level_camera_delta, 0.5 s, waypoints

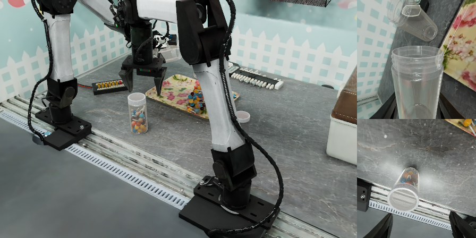R -101 474 882, -1 100 1, 98 2 -20, 78. L -61 521 1249, 56 67 49, -8 63 -77, 51. Camera 629, 0 55 84, 100 0 0

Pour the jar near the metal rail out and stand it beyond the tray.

R470494508500506500499 L604500604448504406489
